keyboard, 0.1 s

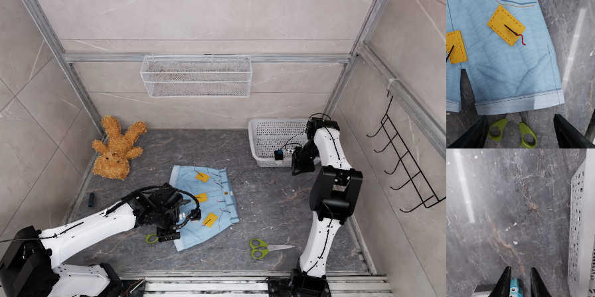R 294 751 520, -20 98 1, 8 1 100, 23. L -162 795 312, 23 96 17, 13 14 -98, 74. Camera 883, 0 76 65, 100 -1 0

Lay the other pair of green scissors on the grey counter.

R> x1 L> a14 f3 w2 z2
